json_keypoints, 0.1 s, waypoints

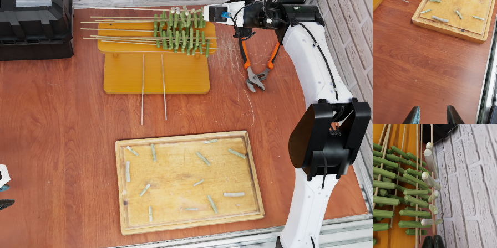R 572 -165 225, 48 72 -50, 72 0 70, 1. L 157 268 165, 30 -64 -71, -90 -43 1, 27. Camera -4 -5 872, 40 -11 -91, -5 -99 10
{"right": {"points": [514.6, -251.7, 284.4, 564.7, -165.0, 217.5, 579.8, -165.0, 232.1]}, "left": {"points": [121.4, 343.8, 250.1, 136.0, 257.5, 164.7, 178.2, 277.7, 164.4]}}

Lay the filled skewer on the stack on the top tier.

{"right": {"points": [519.7, -249.5, 269.8, 569.1, -162.5, 202.7, 583.4, -162.3, 216.6]}, "left": {"points": [121.9, 343.3, 250.7, 136.1, 256.7, 165.5, 179.1, 277.2, 165.1]}}
